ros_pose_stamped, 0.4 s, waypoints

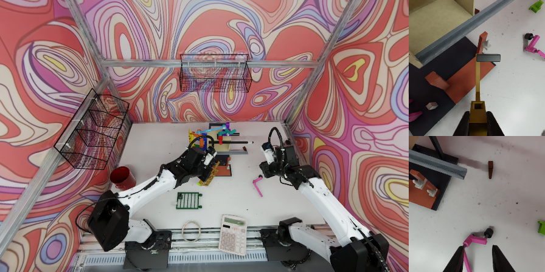R 279 -239 177, 60 17 -78, 31 -95 3, 29. L 275 28 163, 44 -55 -71, -71 -69 10, 16. Camera -123 65 890, 64 -2 -77, -2 -100 1
right_pose: {position: {x: 0.2794, y: -0.2388, z: 0.1771}, orientation: {x: -0.932, y: -0.153, z: -0.326, w: 0.035}}
right_gripper: {position: 0.0291}
left_pose: {position: {x: 0.2747, y: 0.0278, z: 0.1629}, orientation: {x: 0.859, y: -0.342, z: 0.331, w: 0.191}}
left_gripper: {position: 0.0159}

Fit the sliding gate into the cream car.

right_pose: {position: {x: 0.2699, y: -0.1593, z: 0.1835}, orientation: {x: -0.805, y: -0.325, z: -0.495, w: 0.031}}
left_pose: {position: {x: 0.2746, y: 0.0278, z: 0.1628}, orientation: {x: 0.859, y: -0.342, z: 0.331, w: 0.190}}
left_gripper: {position: 0.0000}
